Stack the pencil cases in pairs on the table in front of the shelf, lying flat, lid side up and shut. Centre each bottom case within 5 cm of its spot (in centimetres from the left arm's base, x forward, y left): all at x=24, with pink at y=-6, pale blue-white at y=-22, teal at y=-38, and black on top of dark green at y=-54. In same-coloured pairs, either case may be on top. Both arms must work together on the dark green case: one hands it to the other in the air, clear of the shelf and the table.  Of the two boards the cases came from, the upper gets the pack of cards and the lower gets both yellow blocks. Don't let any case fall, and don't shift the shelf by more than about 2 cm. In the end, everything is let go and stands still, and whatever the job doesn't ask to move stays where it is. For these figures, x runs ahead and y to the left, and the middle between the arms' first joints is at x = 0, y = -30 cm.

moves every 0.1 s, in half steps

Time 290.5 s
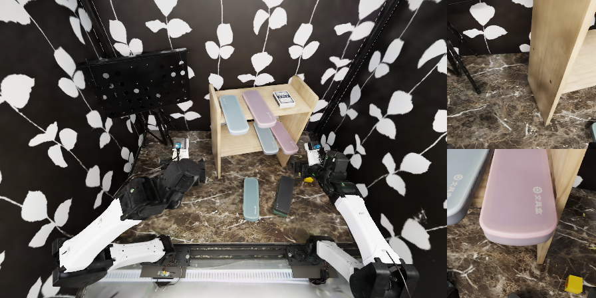C551 R585662375477548584596501526090 L470625345503544590600500496088

R498488498
R498490498
R498492500
R500494500
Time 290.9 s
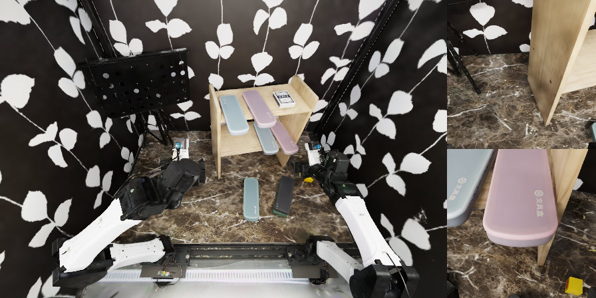C551 R584661375476547585596501527090 L470625345503544590600500496088

R500496502
hold
hold
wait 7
R498498528504506502500
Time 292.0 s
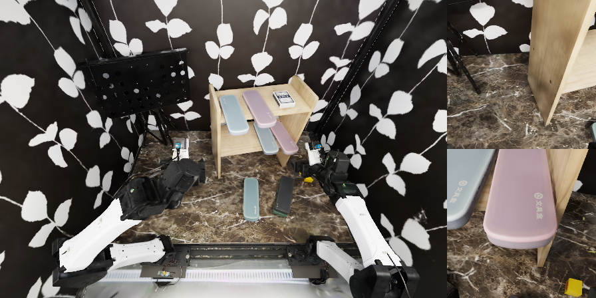C551 R584661375476547585596501527090 L470625345503544590600500496088

R494494558508510503500
R491498574506510500500
R485498575506506500500
R485494569506504500500
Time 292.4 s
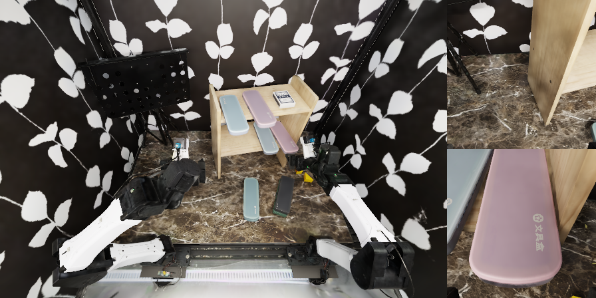C551 R582663386477547585597501526090 L470625345503544590600500496088

R485494565506504502500
R484496559
R484498553502504502500
R489504537
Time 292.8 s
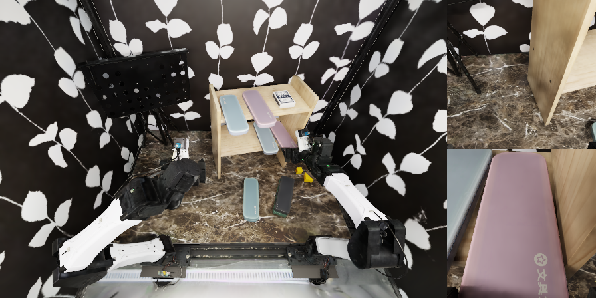C551 R580663395477546586597501526090 L470625345503544590600500496088

R493508522498502500500
R495508508498502500460
R498504504498502500460
R498504502500502500460
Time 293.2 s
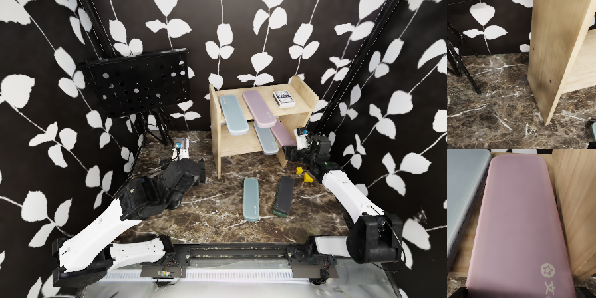C551 R579663397477546586597501526074 L470625345503544590600500496088

R498504502500502500460
R498504502500502500460
R501496490494504500490
R504488478490506499490
